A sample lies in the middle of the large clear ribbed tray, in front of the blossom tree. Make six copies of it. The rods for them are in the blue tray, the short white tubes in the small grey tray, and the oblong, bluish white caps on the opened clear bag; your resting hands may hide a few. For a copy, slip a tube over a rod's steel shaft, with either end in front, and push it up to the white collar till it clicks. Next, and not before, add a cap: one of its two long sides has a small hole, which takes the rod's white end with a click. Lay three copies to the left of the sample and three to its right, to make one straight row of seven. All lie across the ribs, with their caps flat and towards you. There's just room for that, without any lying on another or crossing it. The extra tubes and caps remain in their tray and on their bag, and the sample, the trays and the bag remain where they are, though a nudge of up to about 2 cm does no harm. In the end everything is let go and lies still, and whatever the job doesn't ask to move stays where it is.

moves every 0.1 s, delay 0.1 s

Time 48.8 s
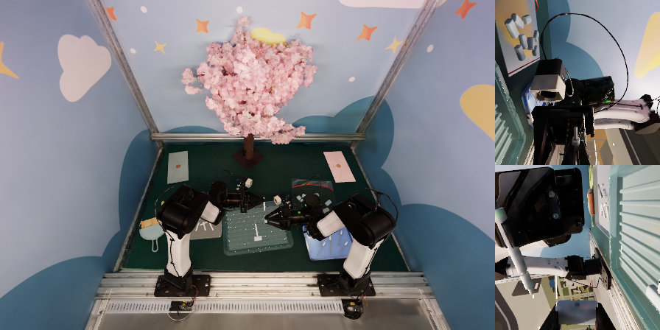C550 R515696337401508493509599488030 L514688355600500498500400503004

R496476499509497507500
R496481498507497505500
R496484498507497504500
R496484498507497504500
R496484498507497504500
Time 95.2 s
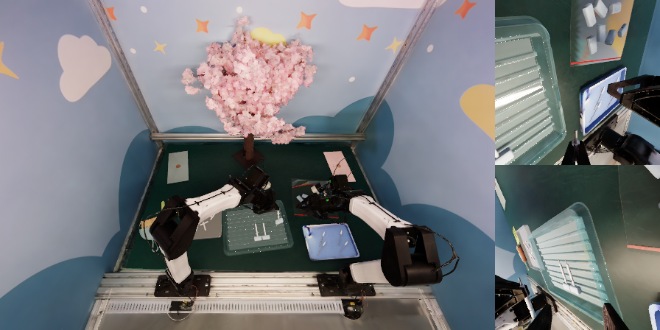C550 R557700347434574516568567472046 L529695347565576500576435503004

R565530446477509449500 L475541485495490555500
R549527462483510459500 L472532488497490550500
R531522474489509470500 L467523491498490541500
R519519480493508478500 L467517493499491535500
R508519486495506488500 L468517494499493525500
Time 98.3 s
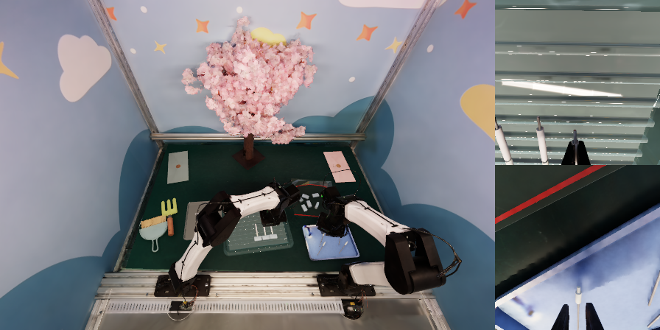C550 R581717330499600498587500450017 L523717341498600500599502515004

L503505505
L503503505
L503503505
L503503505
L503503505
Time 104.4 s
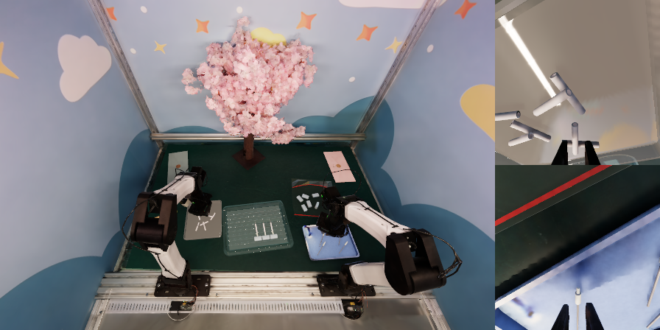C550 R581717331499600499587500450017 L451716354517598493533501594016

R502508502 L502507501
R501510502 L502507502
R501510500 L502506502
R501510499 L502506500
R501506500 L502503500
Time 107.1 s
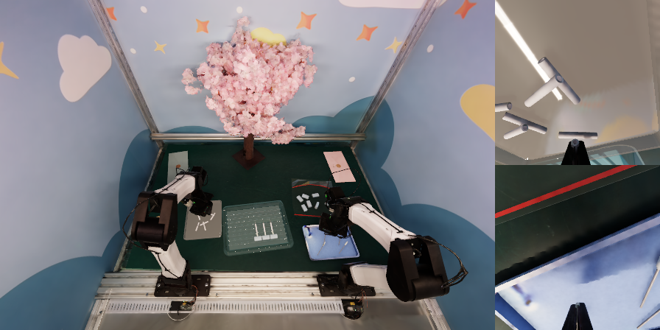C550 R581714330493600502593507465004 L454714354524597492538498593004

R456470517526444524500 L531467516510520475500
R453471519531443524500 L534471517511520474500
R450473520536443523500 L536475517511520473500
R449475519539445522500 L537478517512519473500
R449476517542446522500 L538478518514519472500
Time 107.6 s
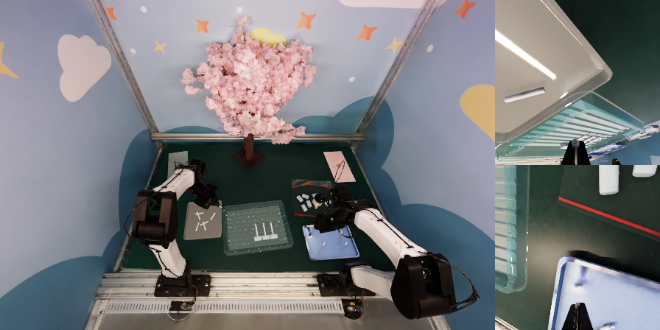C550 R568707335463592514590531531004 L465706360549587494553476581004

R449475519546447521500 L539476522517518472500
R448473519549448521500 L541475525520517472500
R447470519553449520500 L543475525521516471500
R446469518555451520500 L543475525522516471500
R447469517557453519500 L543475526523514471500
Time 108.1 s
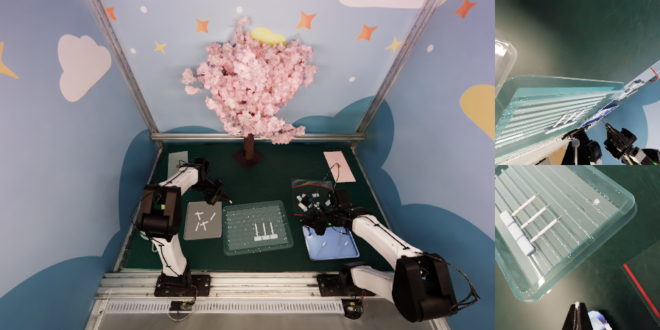C550 R555705339438575522554521582004 L476702364569572493556452568004

R448468516559455519500 L542474528525513471500
R449466515562458519500 L543472527526512470500
R450464514564460520500 L542473526527511470500
R451462512566463520500 L542475524527509470500
R452460511568465521500 L541477522526508470500
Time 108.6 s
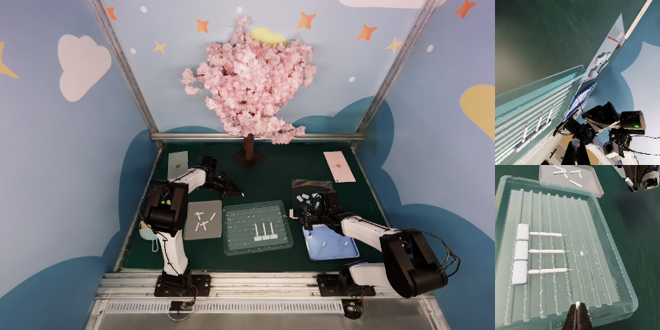C550 R537703344414547521504465594004 L493697372589546496543421544004

R453458509570468521500 L541476521526507470500
R455456506571470521500 L541472523528506470500
R460455502568475520500 L537469520528505472500
R464454501564478520500 L535466517528504473500
R471454500555483518500 L528466510526503476500
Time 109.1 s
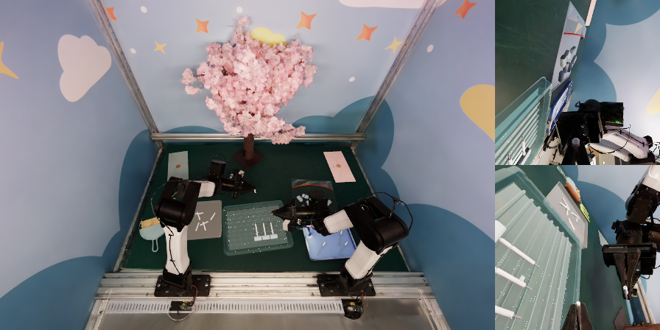C550 R524700348403523513488418556004 L505697376597523499522406527004

R477459498546486515500 L522469502524502479500
R482465495533490511500 L513471492520502484500
R484471494522492508500 L506473487517502489500
R487478494513494505500 L501474489514501493500
R489483495509495504500 L500478492512500495500
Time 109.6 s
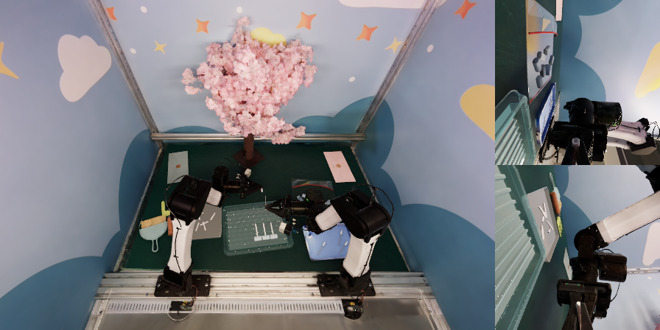C550 R516691349400505506496401511004 L513695375600504499504401513004

R492486496507496503500 L500479495511500496500
R493486497506496503500 L500478498511500496500
R494487497506497503500 L500476501512500496500
R494487497506497503500 L500476501511499496500
R494487496505497503500 L500477501511499496500
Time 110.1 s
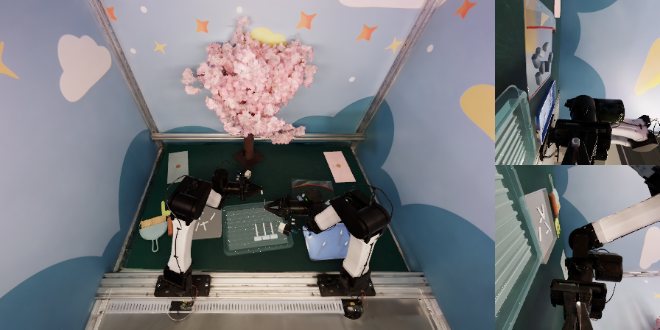C550 R515690349400505505496401509004 L513695373600503498504401512004

R494487496505497503500 L500477501511499496500
R495488497505497503500 L501479501510500497500
R497490499504498502500 L501485501507500498500
R499493499502498501500 L500493501504500499500
R500496498
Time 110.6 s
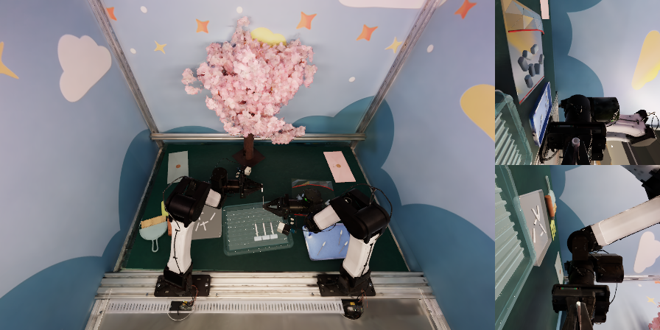C550 R513688348400502503498400505004 L513689373600500499500400504004

R500498498
R500498499
L500502501
L500502501
L501502501
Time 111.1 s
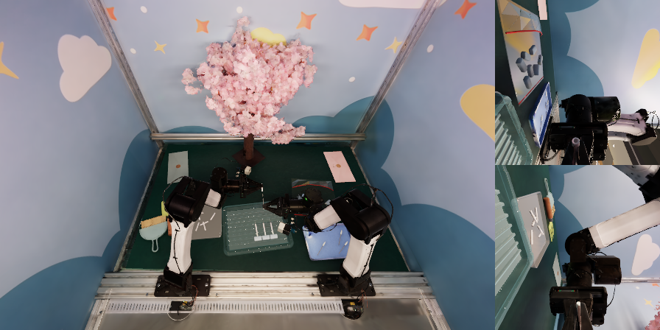C550 R513687348400502502498400504004 L513689373600500499500400502004

hold
hold
hold
hold
L500502501
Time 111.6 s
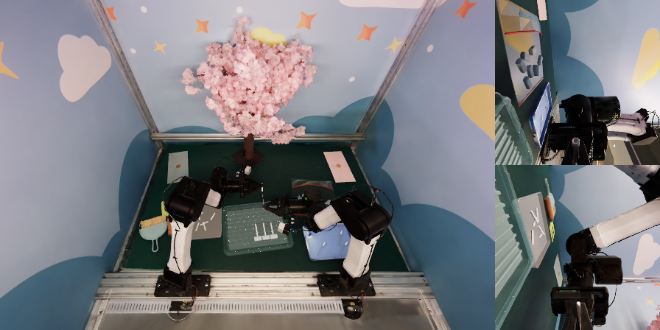C550 R513687348400502502498400505004 L513688373600500499500400502004

L500502500
L500503500
L500503500
L501502497
L502501495
L503501494
L501501492499502500500
L499501490499503500500
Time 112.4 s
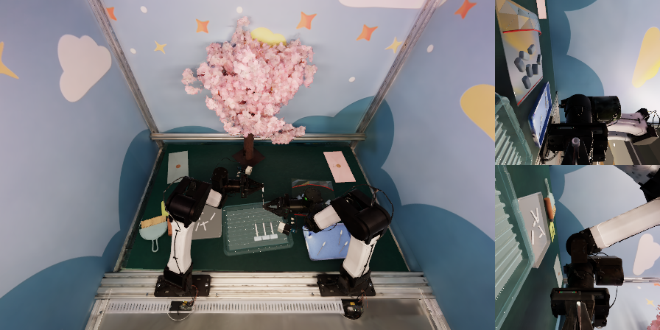C550 R513687348400502502498400505004 L514688373600500498500400502004

L498501491499503500500
L498501492
L498501493
L498501493
L498501493
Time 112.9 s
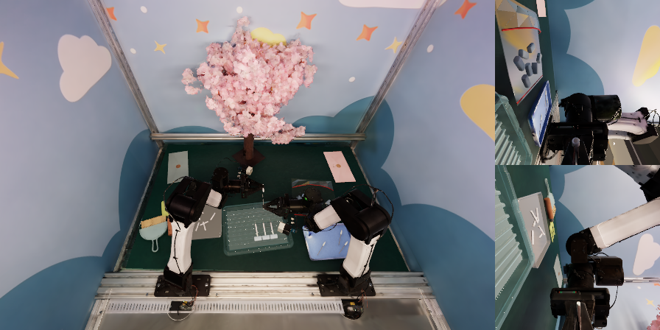C550 R513687348400502502498400505004 L514688372600500497500400502004

L498501494
L499499497
L499497499
L499497500
L499498500
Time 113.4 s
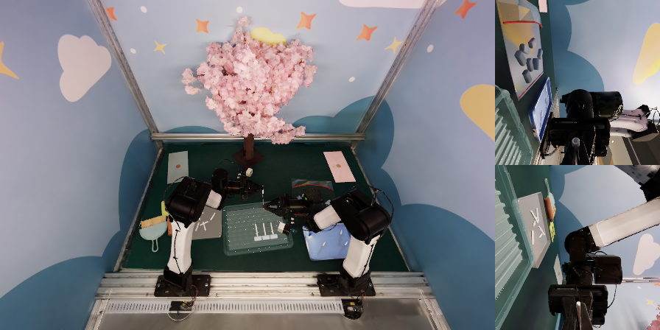C550 R513687348400502502498400505004 L514689371600500495500400503004

L500498500
hold
hold
hold
hold
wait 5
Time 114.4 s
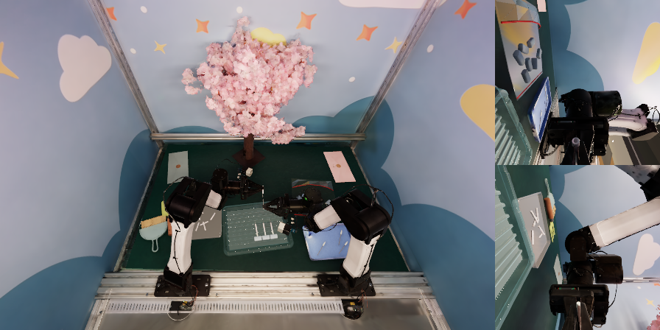C550 R513687348400502502498400505004 L514689370600500495500400503004

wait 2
L500501500499500501500
L500500500497500501500
L499501497497502501500
L499502494498504500500
L499503491498506501500
L499503492498505501500
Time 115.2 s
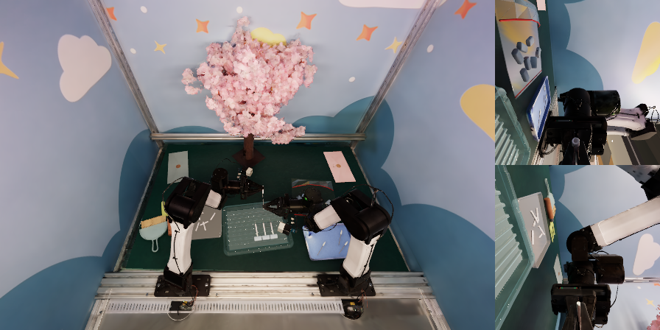C550 R513687348400502502498400505004 L514688370600500494500400504004

L499503494499504500500
L499503496
L499502496
L499503496
L499503496
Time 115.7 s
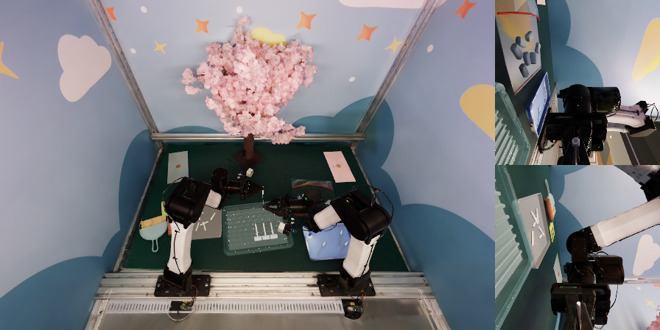C550 R513687348400502502498400505004 L514688369600500492500400504004

L499503497
L500503497
L500503498
L500504498
R501501502 L500504499
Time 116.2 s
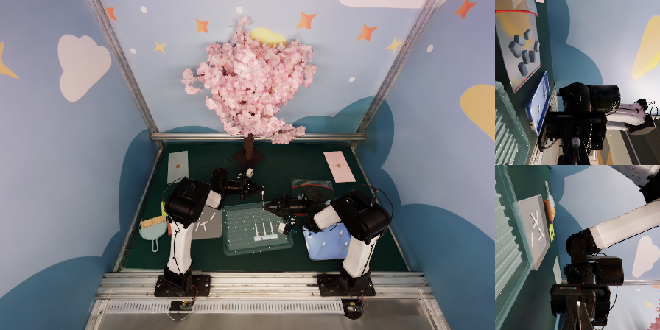C550 R513687347400502500498400504004 L514688369600500491500400504004

R501501502 L500504499
R501502502 L500504499
R500502501 L500504499
L500504499
L500503500
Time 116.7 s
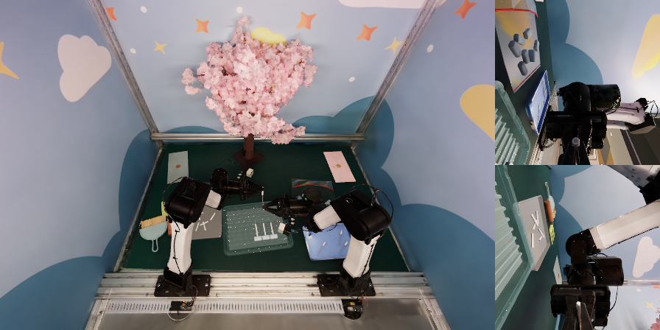C550 R513687347400502500498400505004 L514688368600500491500400503004

L501503500
L501502500
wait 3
L501501503499498501500
L501501506499496501500
L501500509499494501500
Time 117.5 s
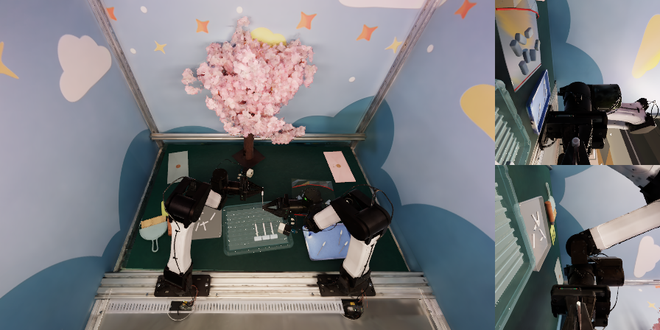C550 R513687347400502500498400505004 L514689368600500490500400504004

L501499512500493500500
L501498511501493500500
L501498510501494500500
R500500497 L501498509501494500500
R500500497 L501498509501495500500
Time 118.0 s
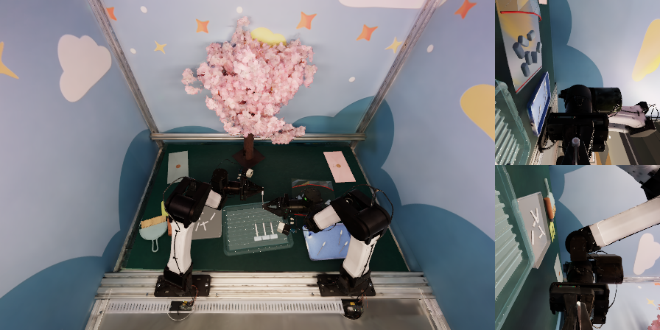C550 R513687348400502502498400505004 L514689369600500492501400505004

R500500497 L501498509501495500500
R500500497 L501498508501495500500
R500500497 L501498508501495500500
R500500497 L501498507501496500500
R500503498 L500497504
R500504499 L500496502
R501504499 L500496501
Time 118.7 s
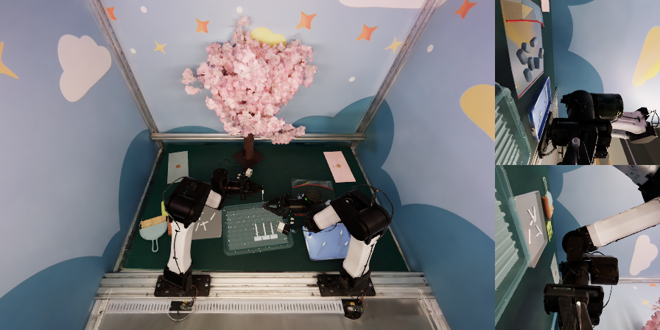C550 R513686348400501502499400502004 L514690371600501496501400506004

R500504499 L500496500
R500504499 L500496500
R500503499 L500496500
R500502500 L500496499
L500496500
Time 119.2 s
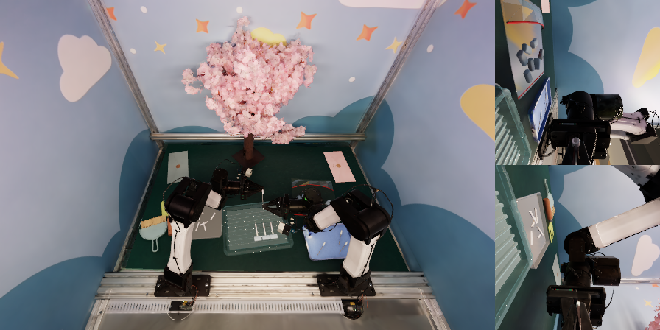C550 R513687347400502502498400504004 L514690371600501497501400506004

L500496500
L500497500
L500497500
L500497504501497499500
L500497508501495499500
L500497508501495500500
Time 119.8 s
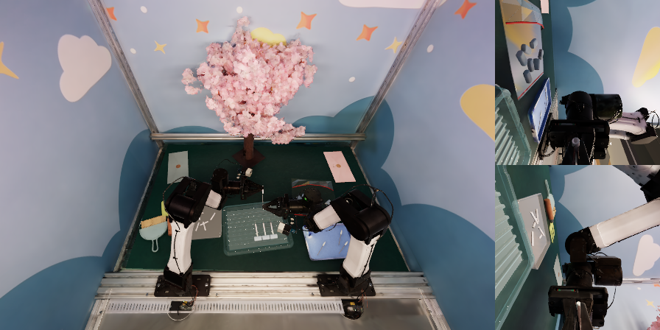C550 R513687347400502502498400505004 L514689371600501497501400505004

L499498503500496500500
L498498498
L498498497
L498499493499501500500
L498500491499503500500
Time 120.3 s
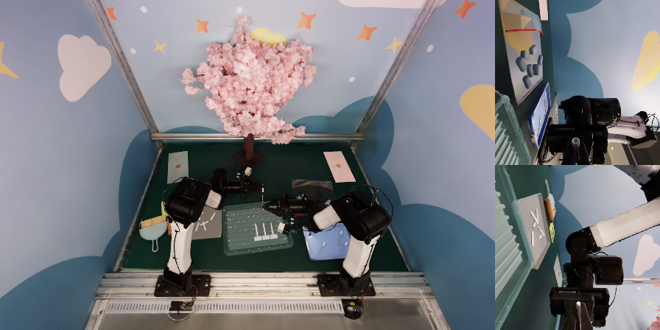C550 R513687347400502502498400505004 L514689372600500500500400504004

L498501491
L498501492
L498501493
L498501493
L498501494
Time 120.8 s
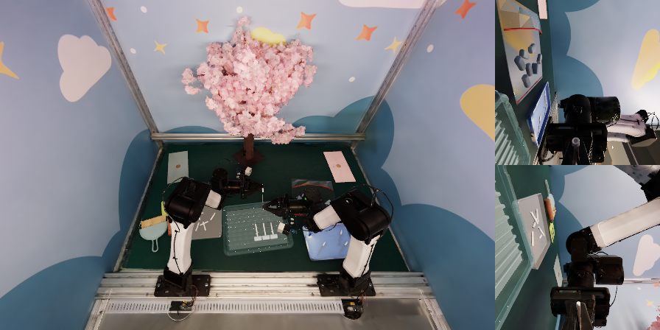C550 R513687347400502502498400505004 L514688372600500499500400504004

L499501495
L499499497
L499499498
L500499499
hold
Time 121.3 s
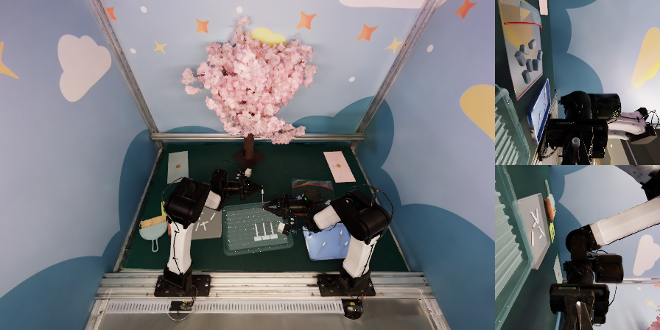C550 R513687347400502502498400505004 L513689370600500498500400505004

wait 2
L500500501501500500500
L500501501503500500500
L500500497503502500500
L500501494503504500500
L500501492502505500500
L500500493502504500500
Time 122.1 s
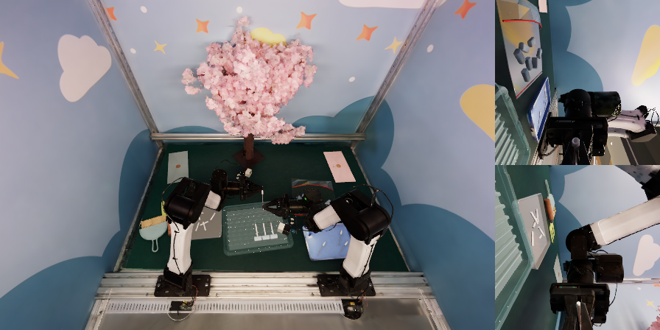C550 R513687347400502502498400505004 L513688369600500496500400504004

L500501495502503500500
L500501497
hold
hold
hold
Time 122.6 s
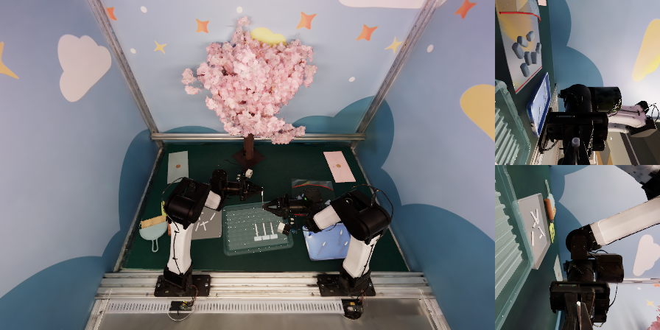C550 R513687347400502502498400505004 L513688368600500493500400504004

hold
hold
hold
hold
L500500495500496500500
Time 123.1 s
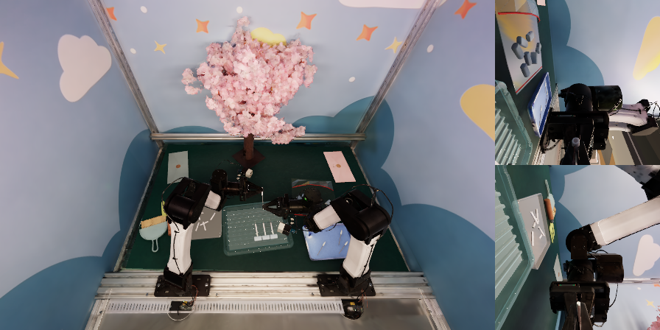C550 R513687347400502502498400505004 L513688368600500493500400502004

L500499490499493500500
L500499482499493500500
L501498479500496500500
L501498479
L501498479
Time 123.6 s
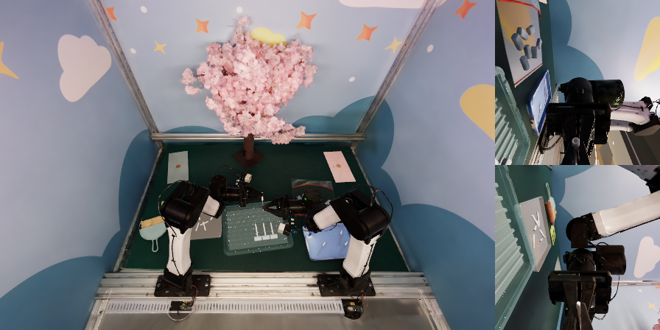C550 R513687347400502500498400505004 L513689361600501497501400503004

L501498483
L501499487
L501499494
L501499497
L501500497
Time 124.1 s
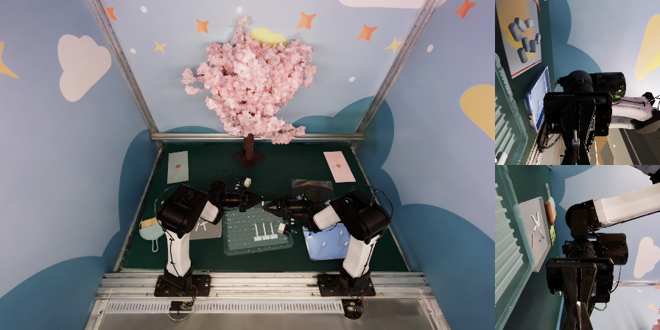C550 R513687346400502500498400505004 L513688356600501499501400503004

L501499497
L501500498
L501500497
L501500497
L501500498
L501500498
L501500498
L501500498
L501500498
L501500498
L501500496
L501500494
L501500494
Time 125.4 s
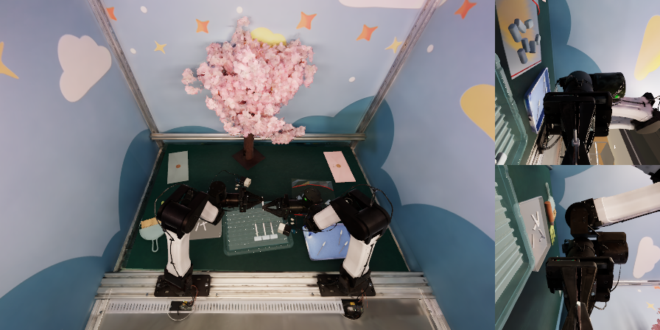C550 R513687347400502500498400505004 L513688356600500500500400502004

L501500495
L501500495
L501500495
L501500495
L501500495
L501500495
L501500495
L501500495
L501500496
L501500496
L501500496
L501500496
L501500496
L501500496
L501500497
L501500497
L501500497
L501500497
L501500497
L501500497
L501500497
R503500500500501500540 L501500497
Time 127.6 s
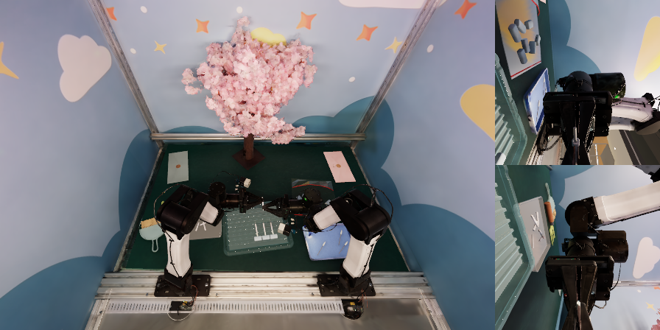C550 R513687346400502500498400504004 L513688355600500501500400502004

R506500500500501500540 L501501497
R518501496500499500527 L498500504
R528501486500494500506 L492499522500489500500
R528503480491494498500 L492499526500487500500
R522504476482493497500 L494499523500488500500
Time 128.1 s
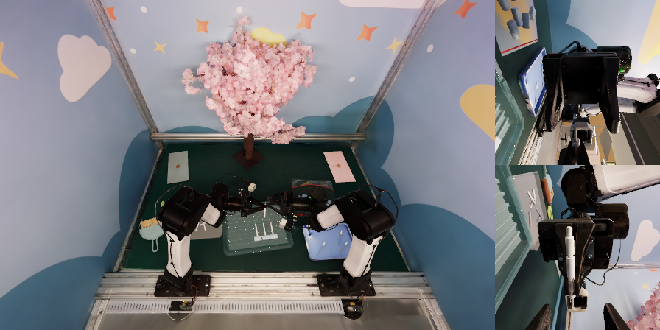C550 R518687353401502512498400504047 L515688348599501488501400503004

R519506477466495494500 L497500517500491500500
R523512481452499492500 L499500512500494500500
R526519485441504490500 L500500508500496500500
R526526487435507490500 L501500505
R523530491432511491500 L501500503
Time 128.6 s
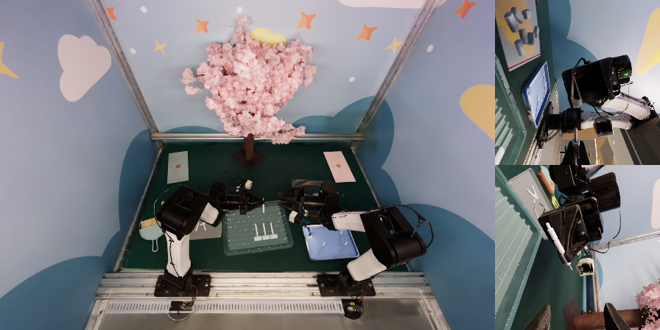C550 R529683355403512522496406534048 L513688353600501497501400503004

R523530493431514492500
R522529493432518494500
R522526493433521495500
R521523493436525496500
R520520494439528496500
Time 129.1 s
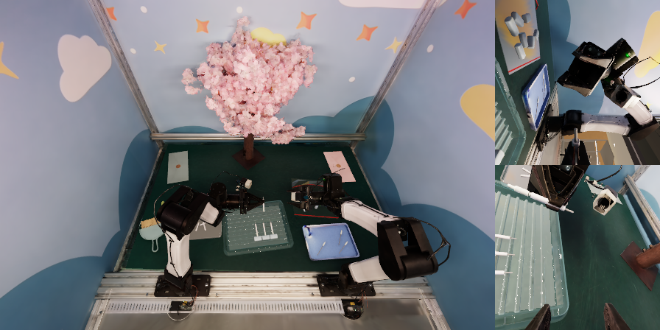C550 R541691362417546531510458590048 L514688354600500498500400502004

R520520496441532496500
R519522497442534496500
R519524499444538496500
R519525500447541495500
R519524500451544494500
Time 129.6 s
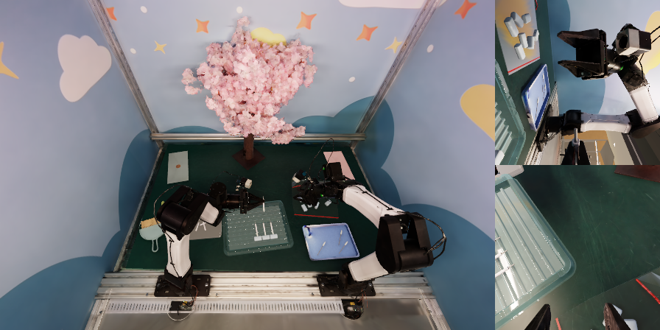C550 R553695368439574530553509584048 L514688354600500498500400502004

R518524502454545494500
R516524502457547493500
R515525503459549491500
R514526502463551489500
R512527502466552488500
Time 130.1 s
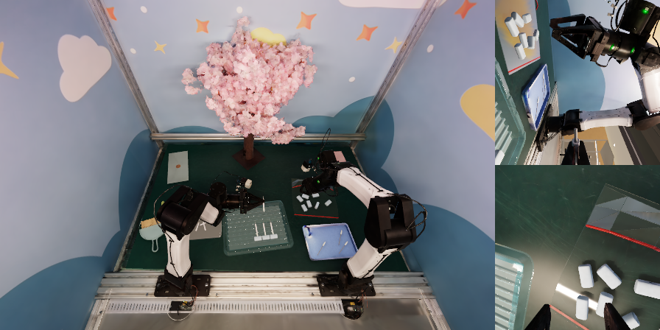C550 R565701376471593521594523527048 L514688354600500498500400502004

R509528498471548488500
R507528496475544489500
R502527491480535491500
R497524488484528494500
R491526486488517498500
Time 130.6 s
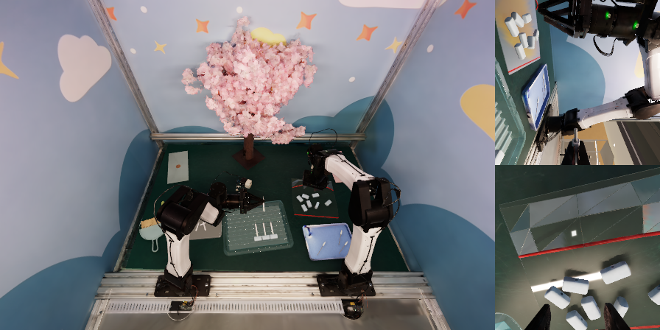C550 R573707382499600508595504468048 L514688354600500498500400502004

R488529486490509502500
R485528488492504505500
R484527488492501506500
R484525487492499506500
R484522487492498506500
